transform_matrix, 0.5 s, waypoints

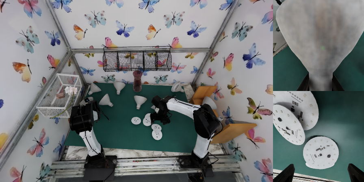R 247 -86 68, -14 13 -98, 4 -99 -13, 91. L 400 472 33, 64 51 -57, 62 -79 -1, 33. Camera -149 81 885, 66 0 -75, 0 -100 1
right matrix: 0.990 0.036 -0.140 0.247 0.054 -0.991 0.126 -0.086 -0.134 -0.132 -0.982 0.068; gripper: 0.091
left matrix: 0.457 0.615 0.642 0.400 0.344 -0.788 0.511 0.472 0.820 -0.012 -0.572 0.033; gripper: 0.033

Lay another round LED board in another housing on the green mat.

right gripper: 0.092
left matrix: 0.497 0.676 0.544 0.358 0.423 -0.736 0.528 0.454 0.758 -0.032 -0.652 0.045; gripper: 0.052
